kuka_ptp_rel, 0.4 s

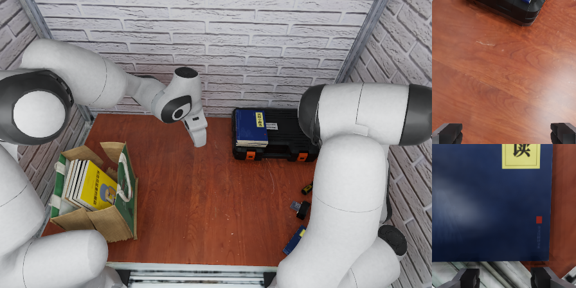R joints 16 29 -49 -170 119 160 -152, 65 -497 23, -5 -6 -100, 74 -67 0, 43. L joints 15 21 -43 -123 21 137 68, 502 41 185, 0 0 -100, -90 -43 0, 76. Camera -115 -40 891, 63 -1 -78, 1 -100 3

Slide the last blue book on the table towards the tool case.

R: PTP_REL {A1 0.28, A2 1.79, A3 0.61, A4 0.38, A5 1.03, A6 -1.30, A7 0.68}
R: GRIP(45.2)
L: GRIP(77.8)
